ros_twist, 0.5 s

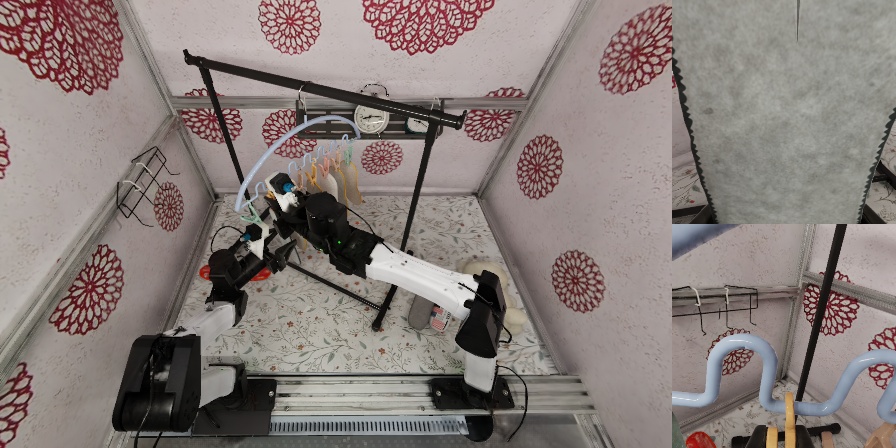R 335 194 408, 67 74 -2, 74 -66 13, 15. L 344 191 247, 75 -66 3, -66 -75 2, 63. Camera -121 49 865, 64 0 -77, -1 -100 0

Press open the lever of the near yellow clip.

right_twist: {linear: {x: 0.000, y: 0.000, z: 0.001}, angular: {x: 0.00, y: 0.00, z: 0.00}}
right_gripper: {position: 0.006}
left_twist: {linear: {x: 0.000, y: 0.000, z: 0.000}, angular: {x: 0.00, y: 0.00, z: 0.00}}
left_gripper: {position: 0.059}
